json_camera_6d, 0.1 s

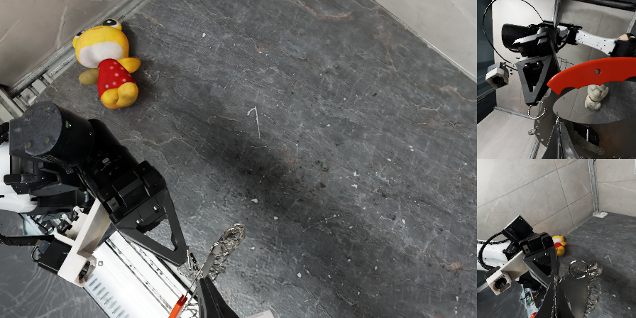R -30 128 367, -33 -84 43, 90 -15 41, 1. L -69 101 422, 65 67 -34, -4 48 87, 2. Camera 750, 0 -26 -97
{"right": {"position": [-0.030, 0.128, 0.367], "rotation": [0.279, -0.518, -0.809, 0.902, -0.148, 0.406], "gripper": 0.001}, "left": {"position": [-0.069, 0.101, 0.422], "rotation": [-0.755, 0.559, -0.344, -0.040, 0.484, 0.874], "gripper": 0.002}}

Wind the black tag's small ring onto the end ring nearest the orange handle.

{"right": {"position": [-0.030, 0.128, 0.367], "rotation": [0.280, -0.517, -0.809, 0.901, -0.149, 0.407], "gripper": 0.000}, "left": {"position": [-0.069, 0.101, 0.422], "rotation": [-0.755, 0.558, -0.344, -0.041, 0.484, 0.874], "gripper": 0.000}}
